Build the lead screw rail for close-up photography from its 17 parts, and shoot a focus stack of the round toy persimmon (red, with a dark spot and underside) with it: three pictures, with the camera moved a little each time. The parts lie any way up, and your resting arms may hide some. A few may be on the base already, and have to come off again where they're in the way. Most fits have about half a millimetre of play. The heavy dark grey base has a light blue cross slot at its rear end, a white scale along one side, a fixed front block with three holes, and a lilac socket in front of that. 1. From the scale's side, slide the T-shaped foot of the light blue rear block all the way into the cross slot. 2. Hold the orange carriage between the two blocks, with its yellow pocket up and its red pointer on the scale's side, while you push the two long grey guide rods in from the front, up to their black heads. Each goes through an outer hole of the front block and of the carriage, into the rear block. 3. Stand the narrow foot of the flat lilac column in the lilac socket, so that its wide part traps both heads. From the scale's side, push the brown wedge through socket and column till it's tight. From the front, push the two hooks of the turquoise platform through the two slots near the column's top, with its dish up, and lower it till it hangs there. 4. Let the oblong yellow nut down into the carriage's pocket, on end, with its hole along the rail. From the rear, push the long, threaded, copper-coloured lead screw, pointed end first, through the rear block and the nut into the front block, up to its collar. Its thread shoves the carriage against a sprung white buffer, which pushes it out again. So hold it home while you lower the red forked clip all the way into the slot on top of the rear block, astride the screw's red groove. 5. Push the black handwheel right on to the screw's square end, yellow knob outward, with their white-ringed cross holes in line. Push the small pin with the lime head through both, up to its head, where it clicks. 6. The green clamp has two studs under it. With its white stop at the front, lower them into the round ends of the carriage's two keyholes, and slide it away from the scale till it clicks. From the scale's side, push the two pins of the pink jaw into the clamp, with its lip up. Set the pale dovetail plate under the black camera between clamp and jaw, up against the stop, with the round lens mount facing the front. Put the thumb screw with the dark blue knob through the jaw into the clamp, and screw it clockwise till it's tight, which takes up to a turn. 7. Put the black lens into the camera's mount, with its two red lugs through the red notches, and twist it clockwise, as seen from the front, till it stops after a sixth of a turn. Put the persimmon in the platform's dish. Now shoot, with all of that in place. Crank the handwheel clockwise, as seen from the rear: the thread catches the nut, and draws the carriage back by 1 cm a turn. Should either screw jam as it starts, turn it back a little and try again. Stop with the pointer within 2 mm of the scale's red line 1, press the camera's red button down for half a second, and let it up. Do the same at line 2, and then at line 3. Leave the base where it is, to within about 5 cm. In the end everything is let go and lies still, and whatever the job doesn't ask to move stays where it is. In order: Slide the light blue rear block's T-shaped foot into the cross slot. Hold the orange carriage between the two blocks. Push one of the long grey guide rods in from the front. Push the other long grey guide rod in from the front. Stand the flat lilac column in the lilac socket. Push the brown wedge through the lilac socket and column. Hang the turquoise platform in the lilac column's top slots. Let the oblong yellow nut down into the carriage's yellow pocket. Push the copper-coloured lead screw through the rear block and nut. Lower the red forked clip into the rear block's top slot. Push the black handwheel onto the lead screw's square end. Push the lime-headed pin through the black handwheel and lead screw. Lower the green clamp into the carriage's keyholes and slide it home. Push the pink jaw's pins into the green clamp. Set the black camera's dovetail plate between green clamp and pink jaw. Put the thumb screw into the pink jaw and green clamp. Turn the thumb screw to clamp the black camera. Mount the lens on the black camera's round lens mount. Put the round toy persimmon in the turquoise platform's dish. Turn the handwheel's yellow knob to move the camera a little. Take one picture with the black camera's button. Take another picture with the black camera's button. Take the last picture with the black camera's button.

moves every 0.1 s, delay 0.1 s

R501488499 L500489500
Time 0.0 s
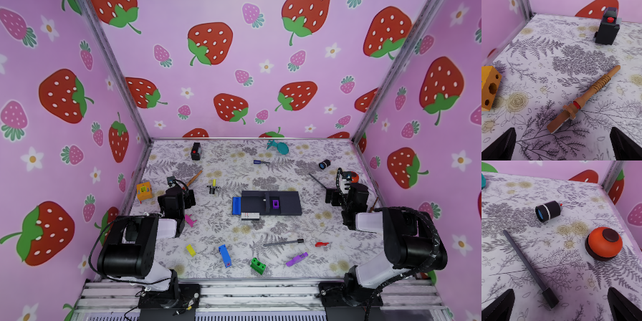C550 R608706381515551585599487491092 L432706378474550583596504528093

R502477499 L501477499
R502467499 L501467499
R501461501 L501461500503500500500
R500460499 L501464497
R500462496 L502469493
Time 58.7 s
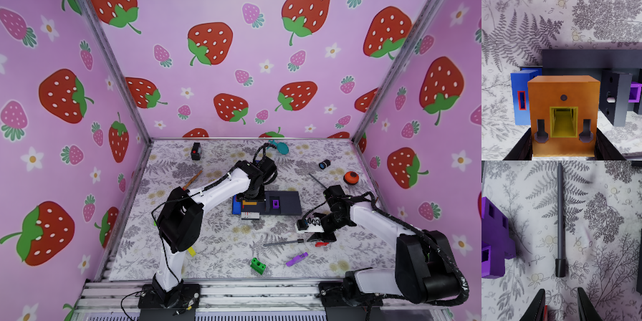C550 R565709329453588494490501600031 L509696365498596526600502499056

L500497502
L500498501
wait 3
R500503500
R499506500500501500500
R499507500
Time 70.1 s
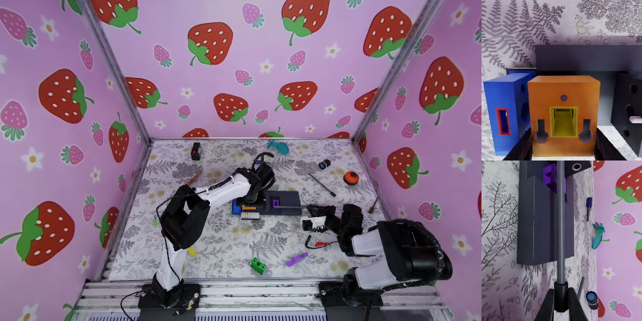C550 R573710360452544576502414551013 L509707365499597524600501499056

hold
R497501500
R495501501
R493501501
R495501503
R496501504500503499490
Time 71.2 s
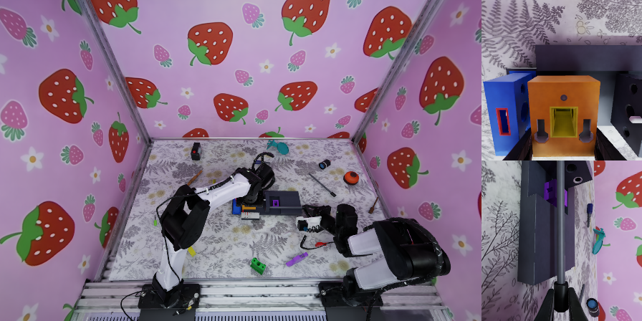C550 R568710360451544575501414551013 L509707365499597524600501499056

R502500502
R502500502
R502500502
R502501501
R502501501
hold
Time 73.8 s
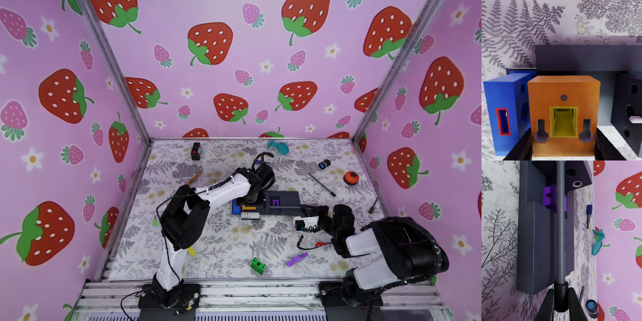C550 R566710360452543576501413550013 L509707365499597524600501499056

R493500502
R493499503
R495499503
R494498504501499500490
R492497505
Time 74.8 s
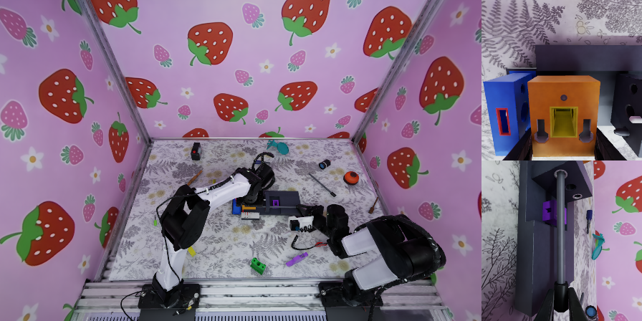C550 R561710360452544576501414550014 L509707365499597524600501499056

R490496506
R489496506
R490495506
R490495506
R490496505
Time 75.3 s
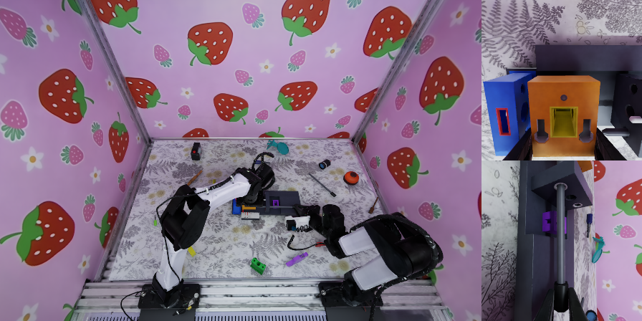C550 R558709361452544576501414550014 L509707365499597524600501499056

R490496506
R490496506
R490496506
R490496505
R490496505
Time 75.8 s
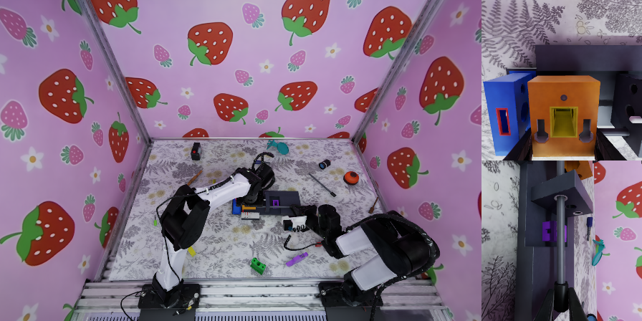C550 R555710361452544576501414550014 L509707365499597524600501499056

R489496505
R490496506
R489496506
R489496505
R489496505
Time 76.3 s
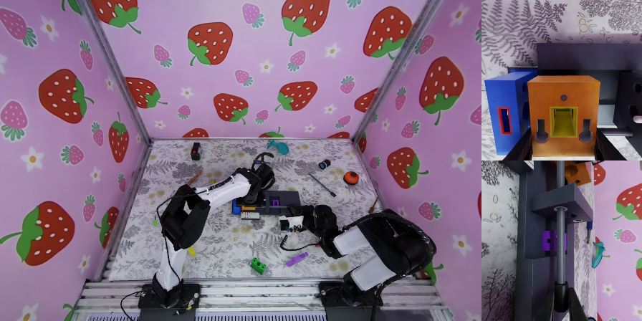C550 R552710361452544576501414550014 L509707365498597523600502499056

R489496505
R488496505
R489496506
R488496505
R488496505
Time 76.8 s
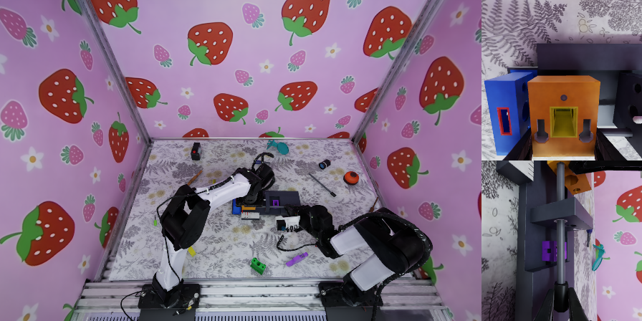C550 R548710361452544576501414550014 L509707365498597524600502499056

R488496505
R488497505
R487497505
R488497505
R488497504500500501490
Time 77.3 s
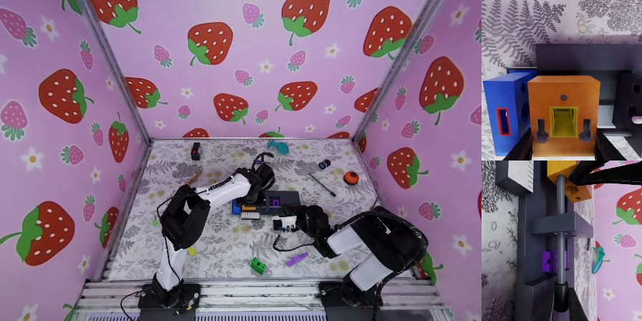C550 R545710361452544576501414550014 L509707365499597524600502499056

R488498504
R489498504
R488498504
R488499504
R488499504
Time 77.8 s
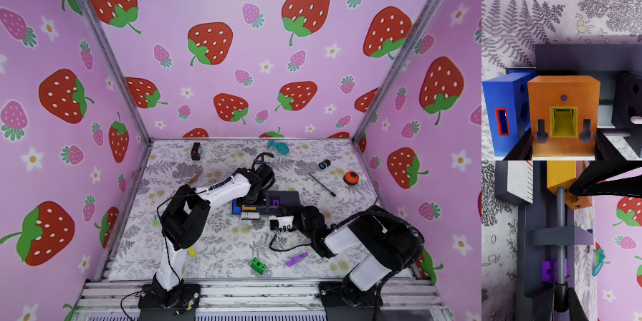C550 R543710361453544577502414550014 L509707365499597524600501499056

R487498504
R488498504
R488498504
R487498504
R487498504
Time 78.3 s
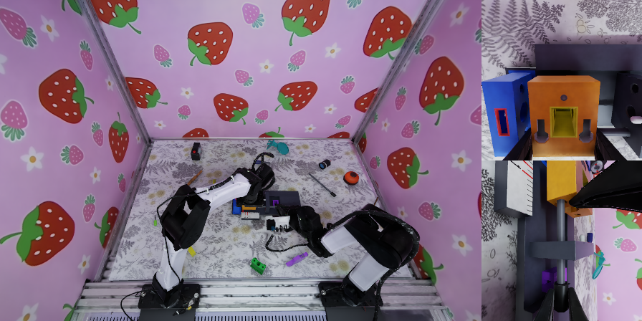C550 R539710361453544577502414550014 L509707365499597524600501499056

R488498504
R487498504
R486498504
R487498504
R487498504
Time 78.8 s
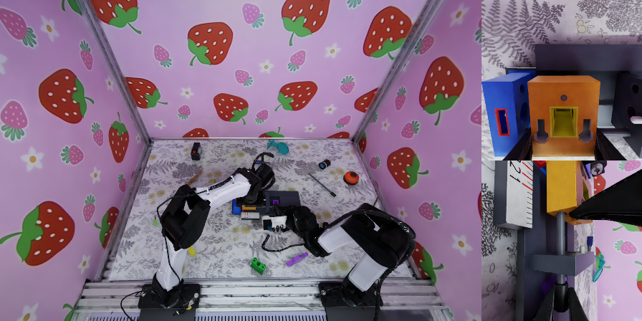C550 R536710361453544577502414550014 L509707365499597524600501499056

R487498504
R485498504
R487499503
R500500500500500500490
R500500500
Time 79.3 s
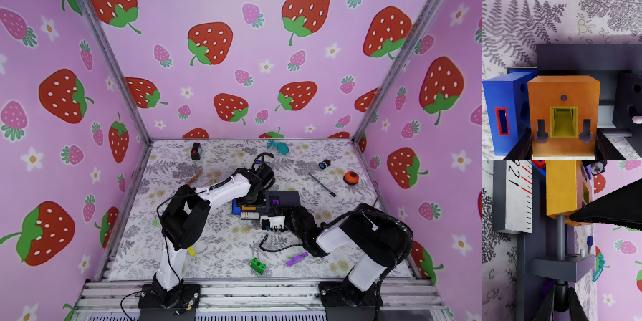C550 R536710361454544577502413550014 L509707365498597524600502499056

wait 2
R496499500
R493499499500498501490
R491498499500497502490
R488497499500496502490
R487497499500496503490
R484496499500495503490
R481496498500494503490
R478495498500493504490
R478495498500493504490
R480496499500494503490
R482496499500494503490
R486497499499495502490
R492499499499496502490
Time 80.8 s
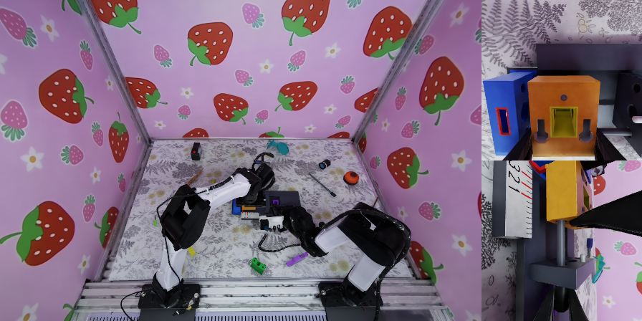C550 R534710361454543577502413550014 L509707365498597524600502499056

R495500499499497501490
R497501499499497500490
R500503499
R503504499498498499490
R504505498498499498490
R500503498499498499490
R498502499499497500490
R496500499499497501490
R496500499499497501490
R496500499499497501490
R496500499
R496500499
R496500499
R496500499
R496500499
R496500499
R498500499500499500490
R500500500
R500500500500500500525
R499500500500500500525
R500500500500500500521
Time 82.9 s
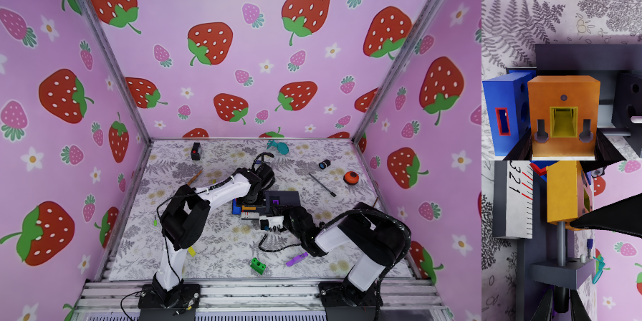C550 R534710361452543576502414550036 L509707365499597524600501498056

R502500502
R503500502
R503500502
R503500502
R502500502
R502500502
R502500501
hold
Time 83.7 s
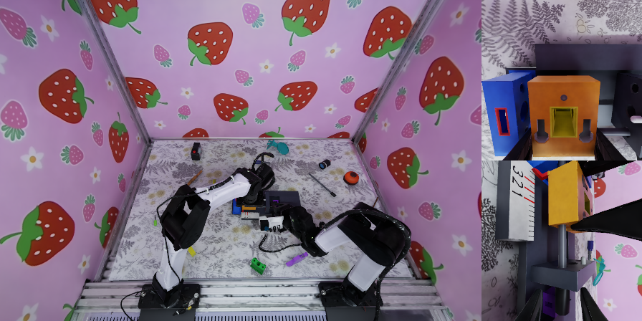C550 R534710361452543576502414550037 L509707365499597524600501498056

hold
hold
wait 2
R501498491499499500500
R503495482498498501500
R510491475498498501500
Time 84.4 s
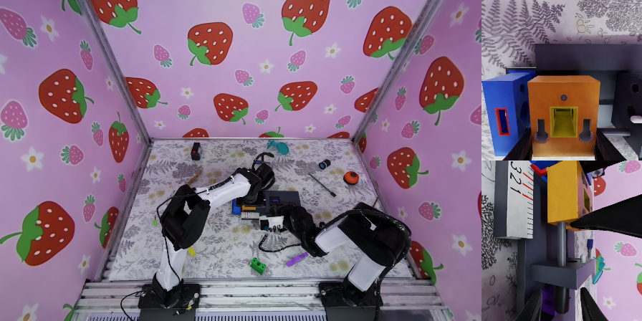C550 R535710360453544577502414550037 L509707365499597524600501498056

R513488471498498501500
R513493487493495502500
R512500503487491502500
R510511512483488503500
R504514510482486504500
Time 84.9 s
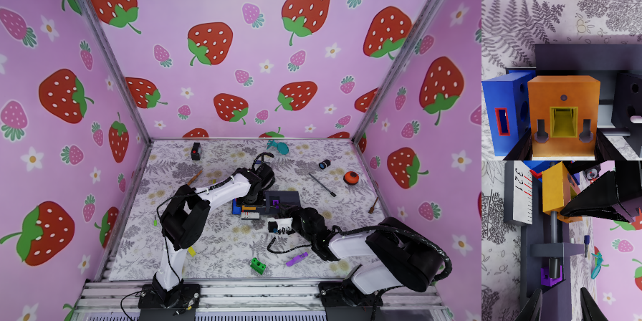C550 R543705360449547572505418557037 L509707365499597524600501498056

R496514502484483505500
R492516497485484506469
R490513497488486506469
R489509497490488507485
R490505499492490507500
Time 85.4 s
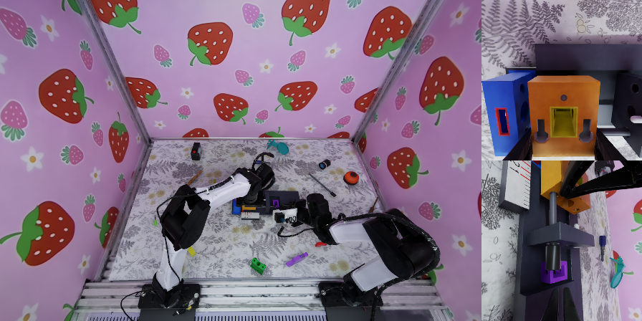C550 R543709362440553560504427568004 L509707365499597524600501498056

R492503500494492506500
R495503497496494504500
R498504493497496501500
R498503493498497501500
R499503494498497500500
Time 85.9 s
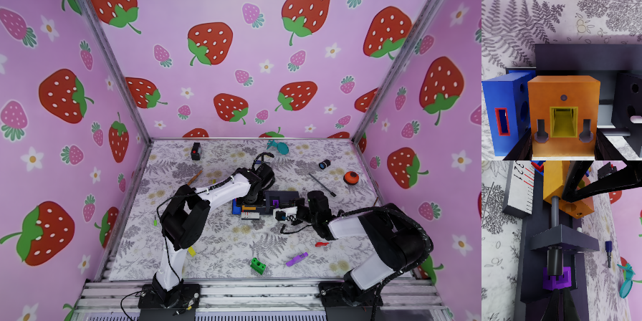C550 R542710363436552556504429570004 L509707365499597524600501498056

R499503494498497500500
R499503494498497500500
R499503494498497500500
R499503494498497500500
R499503494498497500500
R499502496
R500501497
hold
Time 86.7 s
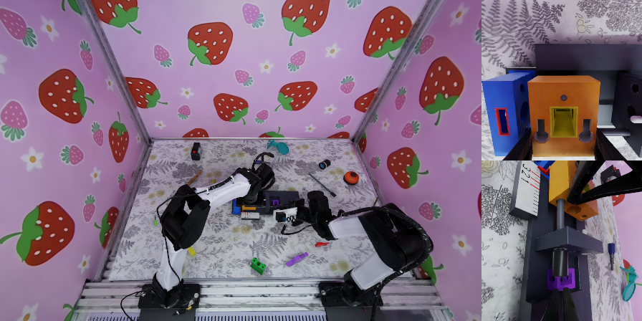C550 R542711362434553553502430572004 L509707365499597524600501498056

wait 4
R497498501
R494498501501501500500
R491498501
R492498502
R491498503502502500500
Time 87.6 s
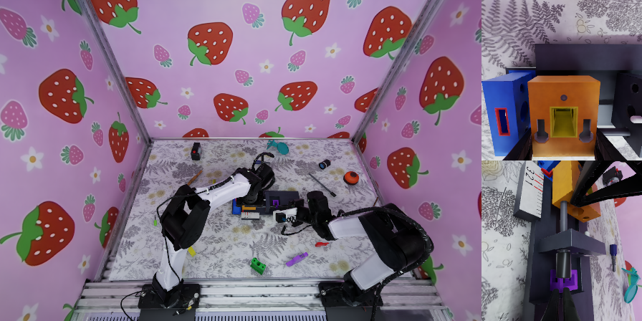C550 R541711361434554552501431572004 L509707365499597524600501499056

R491497505502503501500
R491497506502503501500
R490497507502503501500
R489498507502503500500
R489498507502503501500
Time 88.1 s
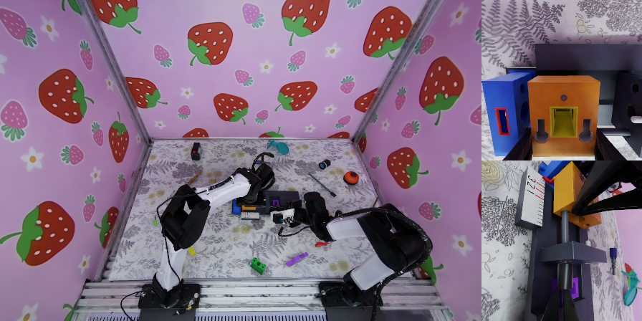C550 R539711361435554554501430572004 L509707365499597524600502499056

R491497507
R493496507501501502500
R496496506
R499497505
R501498504
R502498502501499501500
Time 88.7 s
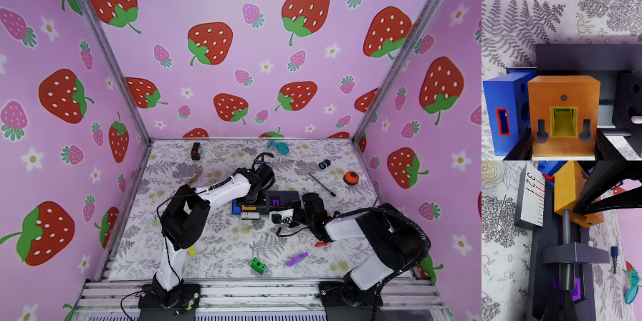C550 R539712361436554554502431572004 L509707365499597524600502499056

R504499500
R506500499
R504500499
R500496503
R497493506
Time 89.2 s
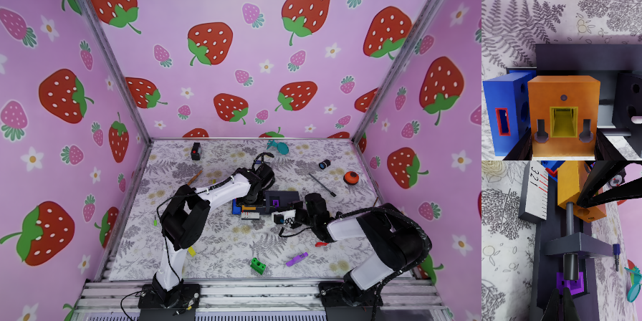C550 R541713360435555553502431572004 L509707365499597524600502499056

R496492508502500502500
R496492508
R496492508503500502500
R496493507
R497493507
R497493507
R497493507
R497493507
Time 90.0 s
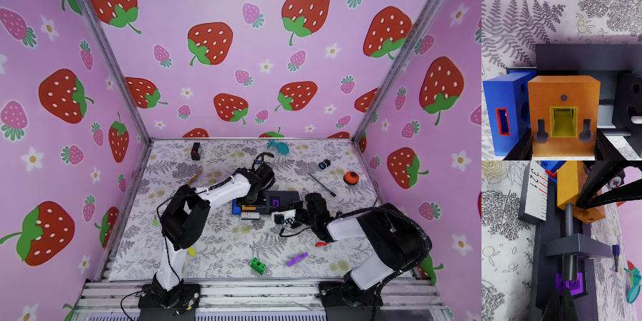C550 R540711361435553554502430572004 L509707365499597524600502499056

R497495506
R499498503
hold
R500503500
R500503500
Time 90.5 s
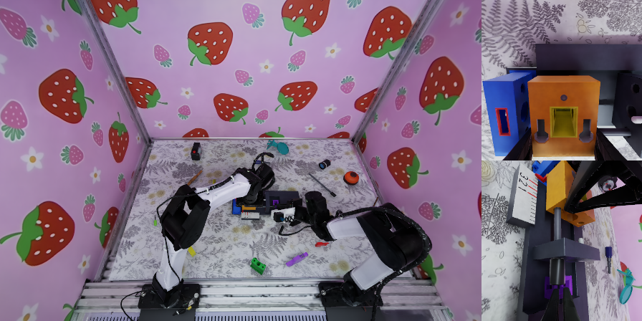C550 R540710362434551555503429570004 L509707365499597524600502499056

R500502500
R500501500
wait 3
R507495497
R514489494501500500500
R524483489500501500526
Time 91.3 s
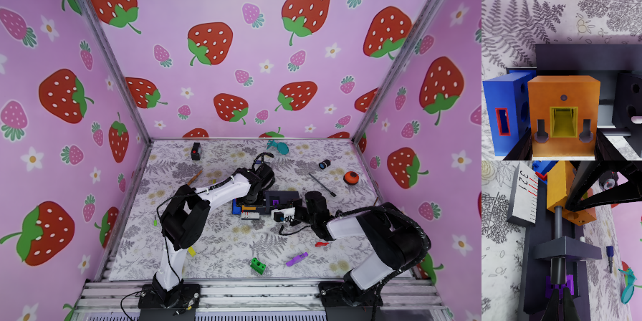C550 R541709363434552555504429571004 L509707365499597524600502499056

R530480483499502500526
R535486488494505501514
R536493496490508502500
R535499502487509502500
R534500506485511503500
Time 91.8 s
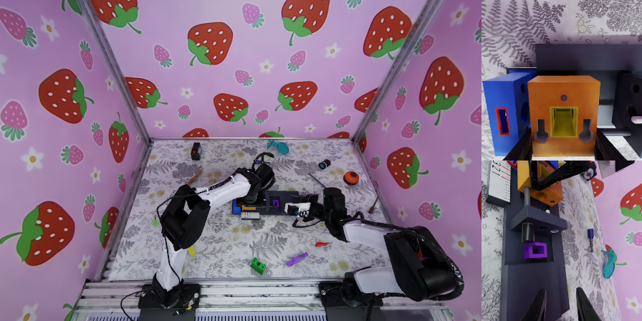C550 R556701364440550562515431571029 L509707365499597524600502499056

R535497508485512505500
R528499505487510505500
R530503502486510506500
R531505502485511506500
R526505501487509505500
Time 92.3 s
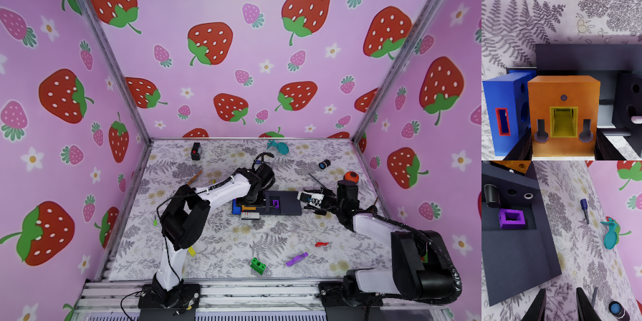C550 R570699370448555565532442575029 L509707365499597524600502499056

R527506501486510506500
R530508500484511508500
R525507499486509507500
R527507499486510508500
R528508497485511510500
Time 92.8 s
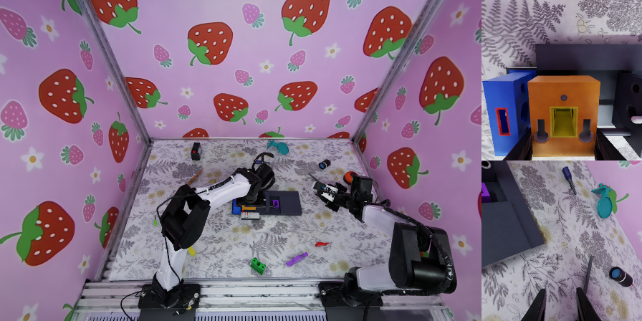C550 R585699374455561565549456575029 L509707365499597524600502499056

R520508496487508508500
R525508496487510509500
R526509495486511511500
R532512496484513513500
R537514496483515514500
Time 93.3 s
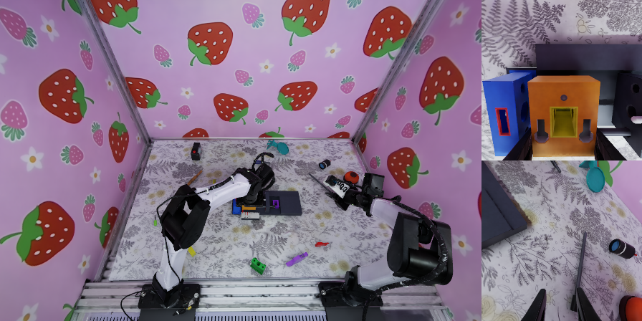C550 R598701375460565565565471570029 L509707365499597524600502499056

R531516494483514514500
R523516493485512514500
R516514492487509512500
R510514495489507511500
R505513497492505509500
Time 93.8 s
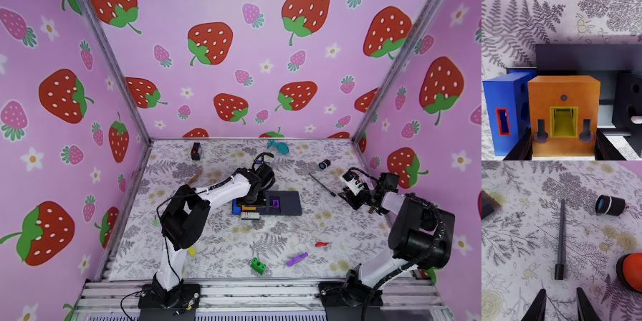C550 R611706376463569561579490560029 L509707365499597524600502499056

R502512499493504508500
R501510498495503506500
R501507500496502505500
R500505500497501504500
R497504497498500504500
